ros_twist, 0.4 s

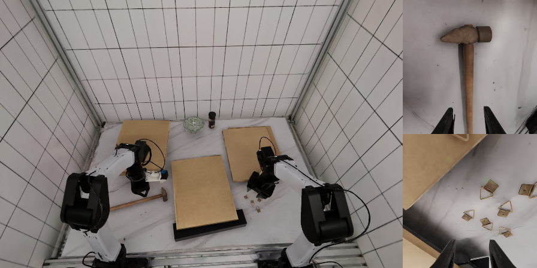R 287 -217 62, 1 24 -97, -53 -82 -21, 43. L 277 255 76, -14 -5 -99, -94 -30 15, 34. Camera -113 1 919, 65 1 -76, 2 -100 0

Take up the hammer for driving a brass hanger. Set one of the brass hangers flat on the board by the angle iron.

right_twist: {linear: {x: -0.012, y: -0.024, z: -0.005}, angular: {x: -0.18, y: 0.07, z: -0.19}}
right_gripper: {position: 0.042}
left_twist: {linear: {x: 0.000, y: 0.000, z: 0.000}, angular: {x: 0.00, y: 0.00, z: 0.00}}
left_gripper: {position: 0.034}
